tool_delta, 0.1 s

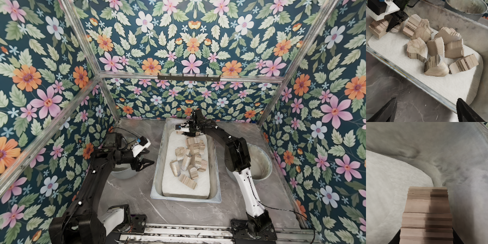R 13 766 645, -60 71 37, -4 -49 87, 38. L -160 645 370, 75 57 33, 47 -10 -88, 72. Camera 865, 1 72 69, 100 -1 0

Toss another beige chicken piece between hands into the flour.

R502502497499500500499 L501500499500500500501
